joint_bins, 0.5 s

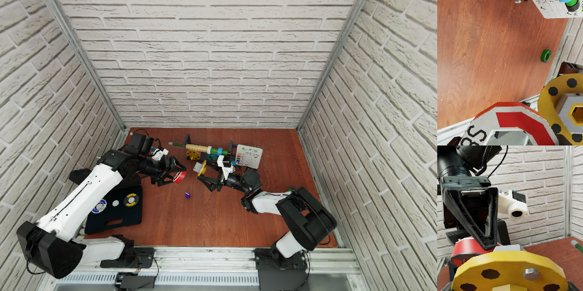R joints 34 89 29 74 -39 15, 265 2 260, 28 94 18, 96 -26 -11, 76. L joints -21 75 72 -56 36 -51, 250 100 253, 17 -70 -69, 27 -65 72, 66. Camera -112 -58 881, 63 0 -78, 1 -100 0

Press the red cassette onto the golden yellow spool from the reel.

128 128 128 128 128 128 189 131 141 141 137 142 109 162
